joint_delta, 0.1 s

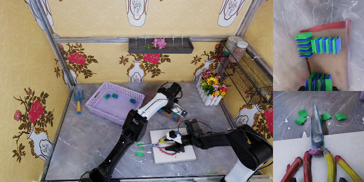R joints 28 100 32 15 -53 -44, 224 -43 44, -3 87 -50, 100 2 -2, 50. L joints -40 151 145 -60 4 89, 453 -88 79, 27 -30 -91, -71 57 -40, 31. Camera -147 113 910, 67 3 -74, 4 -100 0

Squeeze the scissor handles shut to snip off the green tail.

R501499493519501503499 L497544534482467500495
